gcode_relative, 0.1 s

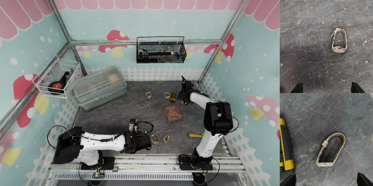R 455 -333 93, 48 -29 -83, -48 -88 3, 75. L 165 92 100, 69 4 -72, 1 -100 -4, 60. Camera -122 47 861, 64 0 -77, 0 -100 0

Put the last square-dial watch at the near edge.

T1 G91 G1 X3.1 Y1.1 Z-1.7 A1.5 B1.3 C-1.0 S74.4
T2 G91 G1 X5.1 Y19.8 Z1.6 A0.0 B1.5 C-0.4 S60.7
